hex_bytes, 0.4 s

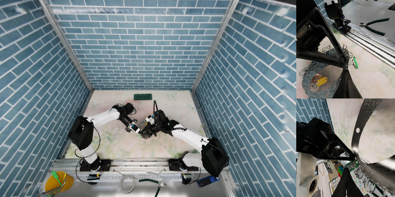R -36 727 302, -85 51 -9, 52 85 -11, 1. L -60 755 317, 68 59 -43, -65 22 -73, 1. Camera 894, 1 76 65, 100 -1 0

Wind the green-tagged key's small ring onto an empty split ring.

8027FD7FD8067FE7FFFEC8037FF7FD800800800FFF
